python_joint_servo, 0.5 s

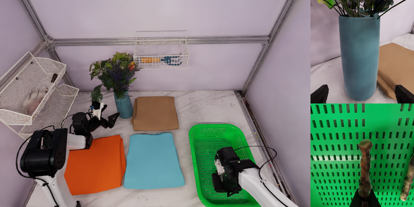R joints 8 65 30 -53 0 8, 150 -280 21, 3 0 -100, 0 -100 0, 7. L joints 6 114 49 58 41 4, 493 250 128, 82 -57 -11, -57 -82 2, 92. Camera -51 -23 807, 66 4 -75, 2 -100 -3
right.servo_j([0.143, 1.133, 0.519, -0.917, -0.001, 0.142])
right.gripper.move(0.007)
left.servo_j([0.100, 1.984, 0.850, 1.008, 0.714, 0.073])
left.gripper.move(0.092)

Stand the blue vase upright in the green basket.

right.servo_j([0.143, 1.133, 0.519, -0.917, 0.000, 0.142])
right.gripper.move(0.000)
left.servo_j([0.099, 1.991, 0.872, 1.030, 0.697, 0.054])
left.gripper.move(0.093)
